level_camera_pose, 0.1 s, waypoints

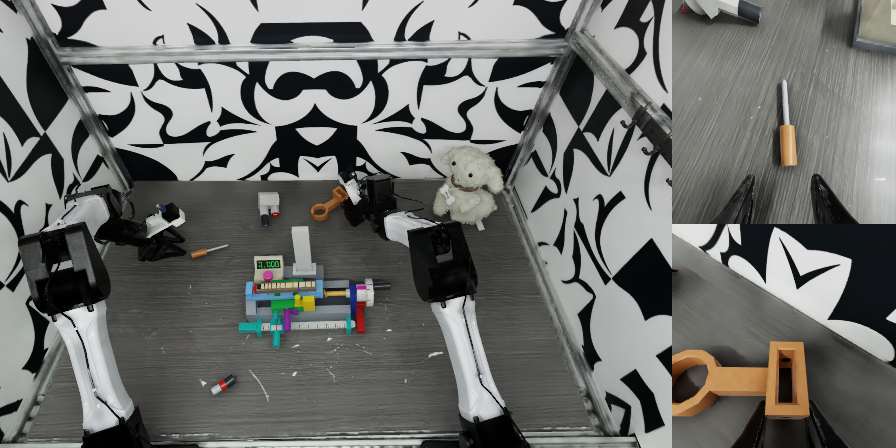R 31 836 778, -48 52 71, 79 -10 61, 26. L -396 811 605, 68 70 22, 30 1 -95, 37. Camera 861, 0 77 64, 100 0 0
R508709444452552571579490561026 L401703401568570522530501405037

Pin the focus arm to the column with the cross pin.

R508696442453551572579489560012 L406708402567570525534501406037
